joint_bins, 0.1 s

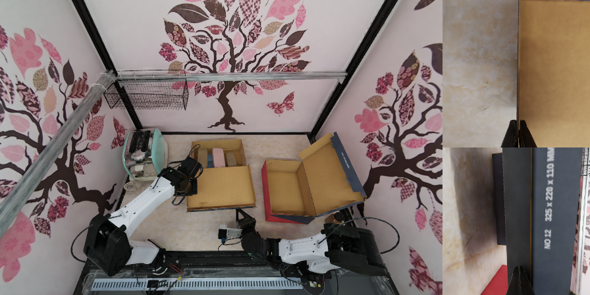R joints 82 82 19 41 58 -67, 181 -33 124, 91 36 -20, 21 1 98, 0. L joints -28 79 62 -57 -11 -32, 268 199 132, 33 4 -94, 11 -99 0, 2. Camera -102 31 887, 64 2 -77, 4 -100 0

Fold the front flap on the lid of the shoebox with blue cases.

123 125 134 115 122 130 41 128 128 128 128 128 128 0
